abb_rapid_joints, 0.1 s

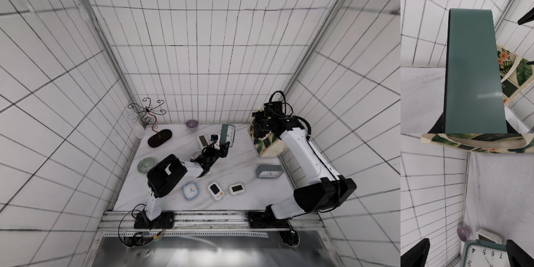R joints 7 92 98 -51 4 90, 436 -261 303, 71 1 -71, -70 -9 -70, 93. L joints -49 116 59 56 -9 -26, 388 -102 192, 77 -64 -1, -57 -69 45, 42. Camera -54 60 800, 65 0 -76, 0 -100 0
T_ROB_R: MoveAbsJ [7.0,92.2,97.6,-50.7,3.9,90.3], vmax, fine, tool0;
T_ROB_R: g_MoveTo 92.5;
T_ROB_L: MoveAbsJ [-49.3,116.5,59.3,56.1,-9.3,-26.4], vmax, fine, tool0;
T_ROB_L: g_MoveTo 41.5;

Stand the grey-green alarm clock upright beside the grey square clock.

T_ROB_R: MoveAbsJ [6.6,92.3,97.7,-52.0,2.0,89.3], vmax, fine, tool0;
T_ROB_R: g_MoveTo 92.6;
T_ROB_L: MoveAbsJ [-47.5,113.5,55.0,50.4,1.4,-19.6], vmax, fine, tool0;
T_ROB_L: g_MoveTo 0.0;
